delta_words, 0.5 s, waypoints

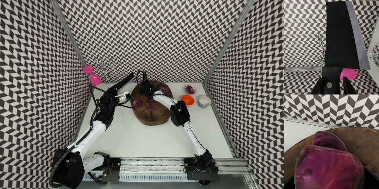R 8 786 699, -15 61 78, 98 -2 20, 94. L -199 579 510, -2 8 100, 1 100 -8, 31. Camera 882, -2 78 62, 100 2 0

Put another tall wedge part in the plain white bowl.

R up 3 away 6 tipaway 1 tipleft 1 open 1 L right 0 close 31
